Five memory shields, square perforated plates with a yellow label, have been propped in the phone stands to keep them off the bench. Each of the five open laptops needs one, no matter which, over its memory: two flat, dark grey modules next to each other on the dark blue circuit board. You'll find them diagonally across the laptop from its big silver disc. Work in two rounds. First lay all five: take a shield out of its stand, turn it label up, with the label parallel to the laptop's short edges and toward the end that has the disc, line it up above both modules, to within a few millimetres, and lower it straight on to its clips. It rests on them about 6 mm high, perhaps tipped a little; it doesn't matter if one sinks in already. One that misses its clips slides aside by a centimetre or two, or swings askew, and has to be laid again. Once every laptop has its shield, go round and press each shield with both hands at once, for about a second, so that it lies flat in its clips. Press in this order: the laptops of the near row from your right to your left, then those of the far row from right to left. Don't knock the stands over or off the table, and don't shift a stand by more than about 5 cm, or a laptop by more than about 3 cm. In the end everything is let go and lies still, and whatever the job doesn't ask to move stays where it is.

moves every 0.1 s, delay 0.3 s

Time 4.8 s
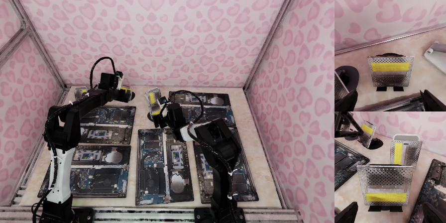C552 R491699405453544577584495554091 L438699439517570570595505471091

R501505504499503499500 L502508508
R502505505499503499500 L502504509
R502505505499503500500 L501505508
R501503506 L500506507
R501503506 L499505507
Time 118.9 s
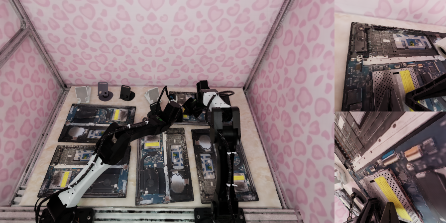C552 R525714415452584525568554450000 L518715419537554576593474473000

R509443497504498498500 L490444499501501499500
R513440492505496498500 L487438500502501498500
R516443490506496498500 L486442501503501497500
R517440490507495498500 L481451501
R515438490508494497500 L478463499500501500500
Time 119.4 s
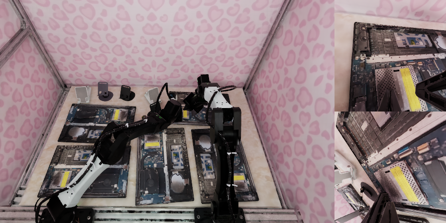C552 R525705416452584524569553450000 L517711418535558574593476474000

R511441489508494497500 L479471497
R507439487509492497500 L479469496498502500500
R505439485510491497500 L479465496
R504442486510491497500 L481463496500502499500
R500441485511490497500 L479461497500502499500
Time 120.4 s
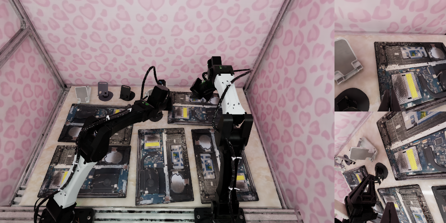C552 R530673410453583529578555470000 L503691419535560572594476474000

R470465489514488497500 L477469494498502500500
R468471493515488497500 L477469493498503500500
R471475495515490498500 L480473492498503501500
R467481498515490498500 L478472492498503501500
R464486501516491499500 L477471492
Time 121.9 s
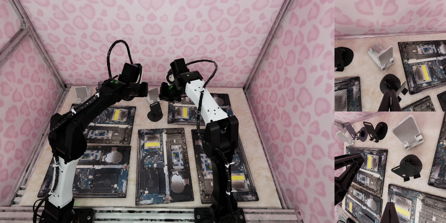C552 R492669403446578533584551517000 L472672418532572562595479476000

R469509512510498501500 L462471485493505499500
R472508512508498501500 L466477487493504499500
R472512513507498501500 L465484485492504499500
R472515514507499501500 L466493484489506499500
R468515515508499502500 L463502484486506499500
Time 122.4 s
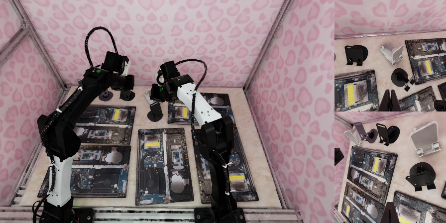C552 R481670403444574537583550527000 L457663418532576557595478476000

R472510513508499502500 L470505487488505498500
R471512512507499502500 L473522487486505497500
R471513513507499502500 L477535485483506496500
R468516514507499502500 L476541487482506495500
R473511513507499502500 L482536490485505495500
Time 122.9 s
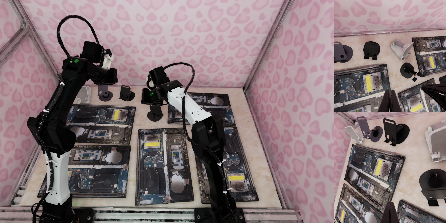C552 R471677404442572538581548533000 L441657416533579551594476477000

R471506514508499503500 L487540491486504495500
R470500517509499504500 L494543490488504493500
R465500519510499504500 L496549491488504492500
R470499516509500504500 L499536495492503493500
R471504514508500503500 L501527501497502493500
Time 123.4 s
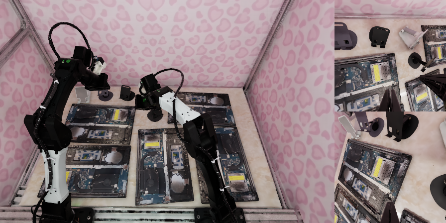C552 R461688405442573536581546536000 L431671413537586535593468480000

R471505514508500504500 L506530503498501492500
R467506518509500504500 L509543500495501492500
R471503515508500504500 L508533500496501492500
R472504514507500504500 L509530503498500493500
R475503513507500504500 L510531503498500493500
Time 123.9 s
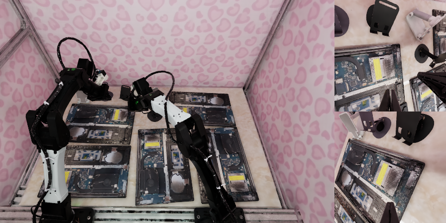C552 R452694407441571537580545540000 L430686411541587526591462482000

R476502515507501504500 L510536501497500493500
R479501514507501504500 L510532500497500494500
R484502512506501504500 L510528500497500495500
R488501510506501504500 L508523500498500495500
R491500510506501504500 L507520499498500495500
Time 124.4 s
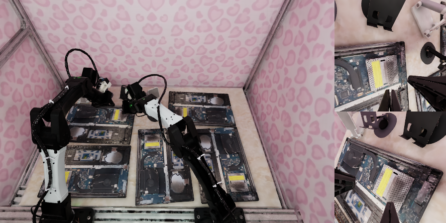C552 R444701409440570538579545543000 L432698411545586524589459482000

R492501510505501504500 L506519497497500496500
R493506508504501503500 L506518496497500496500
R494506507504501502500 L506515496496500496500
R495508506503501502500 L506516495496500496500
R495509505503501502500 L506516495496500496500
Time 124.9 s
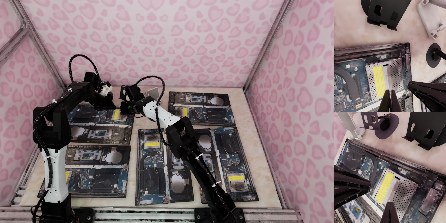C552 R441703410438568540578545544000 L432704412546585525589458482000

R495510505503501502500 L505517495496500496500
R495508505503501502500 L505515494496500496500
R494503506503501502500 L505513494496500496500
R494501507503501502500 L506511493496500496500
R494500506503501502500 L506510493496500497500
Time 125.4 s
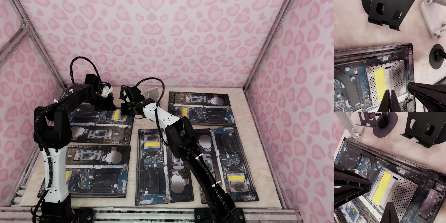C552 R442706410438568539578545544000 L432706413546585525589457483000

R494499506503501502500 L506509493496500497500
R494496507504501502500 L504507494496500497500
R494495506503501502500 L503505496497501498500
R495494505503501502500 L502503497
R496492504503501502500 L501501498
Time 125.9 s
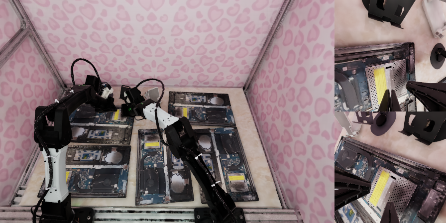C552 R441708410439568540578544544000 L433708412547585524588456484000

R498493503
R499495502
R500496500
R501497500
R501497500 L500498501
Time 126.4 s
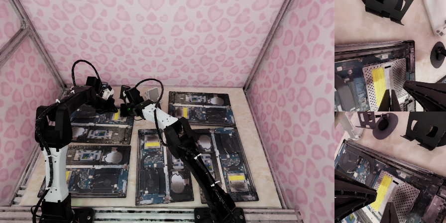C552 R440707411438566542578545545000 L434710411549585522587454484000

R501498499 L500498502
R501498499 L500498502
R501498499 L500498502
R501498499
hold
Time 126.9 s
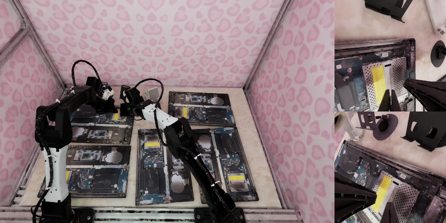C552 R440707412438566542577545545000 L433710411548585521587454485000

hold
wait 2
R501498499
R500497500
R500495500
R500494501
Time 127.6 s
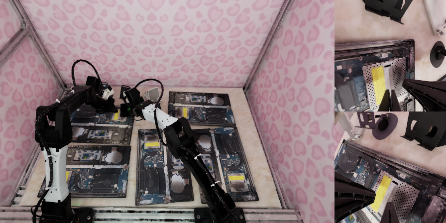C552 R440708411438566542578545545000 L433709411548585522587454484000

R500494501
R500496501 L500503501
R500499501 L501506501
R500502502 L501510501
R500506502 L501515501
R500508502500499501500 L501517500
R500510502 L500519498
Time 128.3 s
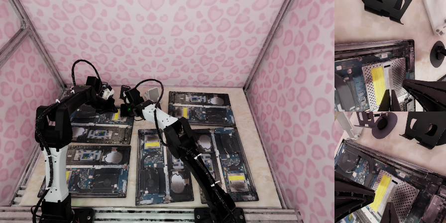C552 R440708411438566542578545544000 L434709411549585522587454484000

R502514501 L499520495498499501500
R502520498498500499500 L498521494497499501500
R505530495496500497500 L495527491495498503500
R505531495495500496500 L494532490494498504500
R505530496495500496500 L493530490494498504500
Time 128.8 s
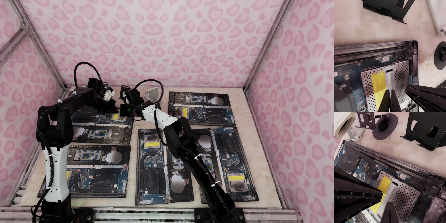C552 R440710411438566542578545545000 L434713411549585522587454483000

R506533495495500496500 L492532488493498504500
R507538494494500495500 L491536487492497505500
R508541493493500495500 L491540485491497506500
R507541494493500495500 L490542484490497506500
R508543493493500494500 L490544483489497506500
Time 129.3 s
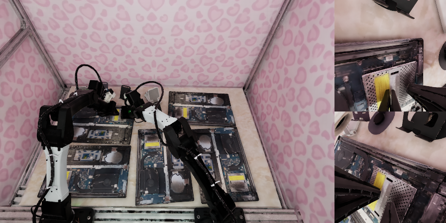C552 R441712410439567541578544544000 L434716411548585522587454484000

R508543493493500494500 L490541482489497506500
R508546492492500494500 L490544481488497506500
R509549491492500493500 L489546480488497507500
R509552490492500493500 L489549480487497507500
R509551490492500493500 L489550479487497507500
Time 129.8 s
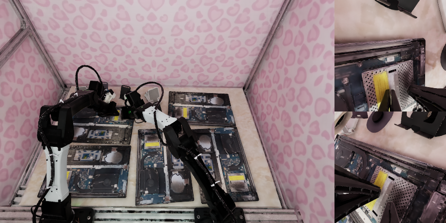C552 R441713410439568541578544544000 L434717411548585522587454483000

R509549492492500493500 L489549479487497507500
R509547493492500494500 L488549479487497507500
R509547493492500494500 L488549479487497507500
R508547492492500494500 L489549479487497507500
R508547492492500494500 L489549479487497507500
R507546491492500494500 L489549479487497507500
R507545491493500494500 L489549479487497507500
R507545491492500494500 L489549479487497507500
R508545491492500494500 L489549479487497507500
R508545491492500494500 L488549479487497507500
R504529495495500496500 L492533485491498505500
R500512499498500499500 L495517490494498503500
R497499503501500501500 L498504495497499501500
R495485507503500503500 L500490500500499499500
R495482507503500503500 L500486500
R496480506503500503500 L500481500
R497475504 L498471499
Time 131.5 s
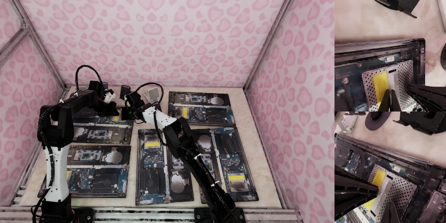C552 R441714410439568540578544544000 L434717411548585522587454484000

R498470503 L497462497
R499456503 L484454495500499500540
R501447504 L471449492500499500540
R507442502501500502540 L454445490501499500540
R511435501501499501540 L441441489501499499540
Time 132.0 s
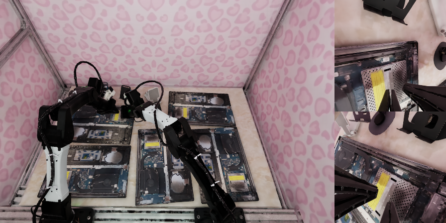C552 R440709411438567541578545544000 L434711412548585521587454484007

R511437500502499502540 L448448487501500499540
R511441501503499502540 L462456485500501499525
R509458498502499502540 L485473483499503499509
R505469498501498502525 L500482485498504498500
R503474497502498502509 L505487488499503498500
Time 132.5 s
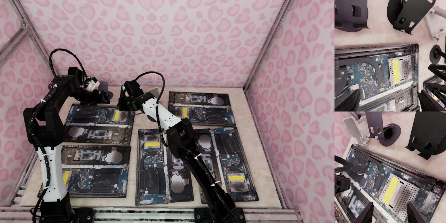C552 R441695412439567541578545544057 L415696413546585525589456486085

R501473499503498503500 L504486492
R501473500503498503500 L503487494
R501473500503498503500 L503487495
R501474501503499503500 L503488496
R500477502504499503500 L502488497
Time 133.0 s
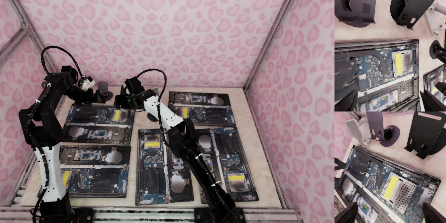C552 R443693411439569540579544543091 L412694411547586522588455485090

R500484501503500502500 L501490498
R499493501 L500495498
R499501501 L500501499
R498506501 L500506499
R498506501 L500507499
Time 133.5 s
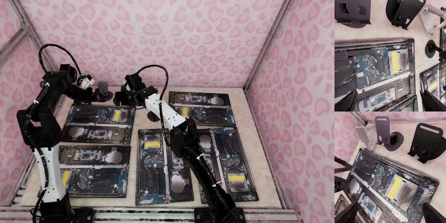C552 R443685411437566542577545545091 L413689410548585523588454484090

R499506501 L500507499
R499508501 L499506500
R499508500 L499504501
R499508501 L499503501
R499508501 L499503501
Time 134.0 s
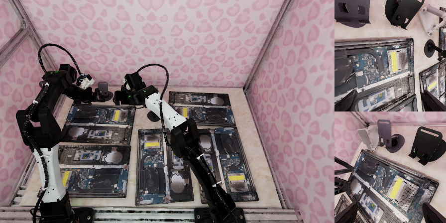C552 R443684411437565542577545546091 L413689409548585523587454484090

R499508501 L499503501
R499508501 L499503501
R500507501 L499503501
R500507501 L499503501
R500507501 L499502501
R500507501 L500503501
R500505500 L500503501
R501503500 L500502501
L499503501
L500502500
L500502501
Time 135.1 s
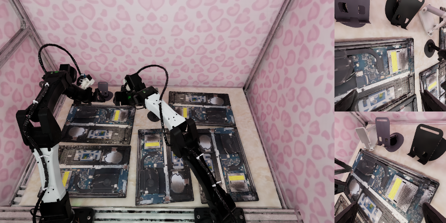C552 R443686412437566542577545545091 L413690409548584523587454484090

L500502500
L500502500
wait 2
R500497500
R500496500
R500495500
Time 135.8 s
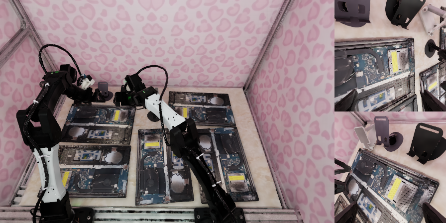C552 R443687412437566542577545545091 L413690409549585522587454484090

R500495500
R500496500
R500496500
R500496500
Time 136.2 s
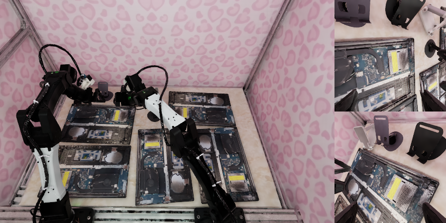C552 R443687412438566542577545545091 L413690409549585522587454484090

done
